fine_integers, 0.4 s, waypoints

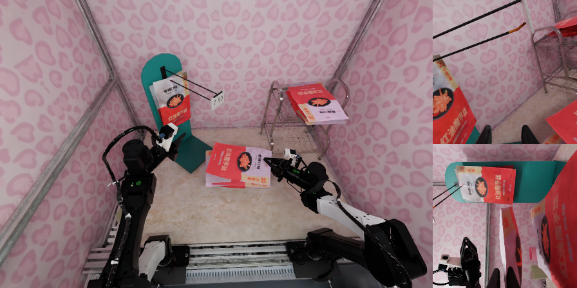R 297 -131 249, 61 79 3, 3 2 -100, 5. L 321 213 402, 81 -58 3, -54 -77 -34, 27. Camera -145 95 870, 66 -2 -75, -3 -100 0
29733,-13107,24890,-14840,4998,-5302,531,32134,21324,40191,18199,-9563,21021,2740

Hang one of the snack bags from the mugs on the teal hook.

27898,-11630,27842,-13852,7323,-7681,108,28133,16780,36521,18491,-11105,21478,2792
